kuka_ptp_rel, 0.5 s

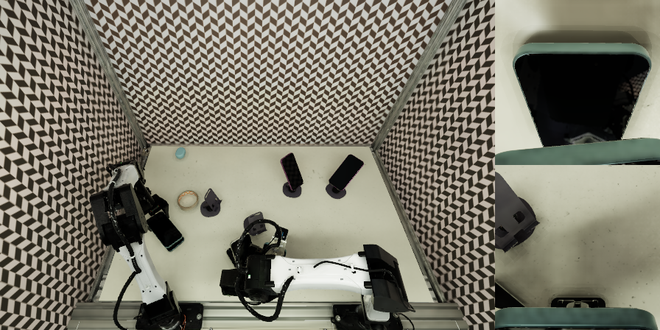R joints 84 106 86 -82 42 111, 141 -15 157, 65 -23 -73, -36 -93 -2, 94. L joints 22 119 90 -80 8 -22, 298 399 62, -26 -25 -93, 71 -70 -1, 72. Camera -112 63 905, 63 0 -78, 0 -100 0

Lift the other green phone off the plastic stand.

R: PTP_REL {A1 -0.53, A2 0.00, A3 -0.91, A4 1.22, A5 0.06, A6 -0.75}
L: GRIP(56.4)
